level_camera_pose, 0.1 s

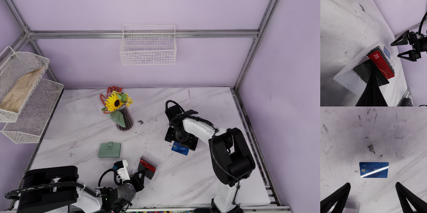R 100 821 431, 3 99 11, 93 1 -37, 93. L -81 836 293, 46 42 78, 64 -76 3, 0. Camera 882, 0 78 63, 100 0 0
R525705358503599511593501463093 L480709323546542578564424503000

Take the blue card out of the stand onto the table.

R526705357506599512593499462093 L479711322546545576567426503000
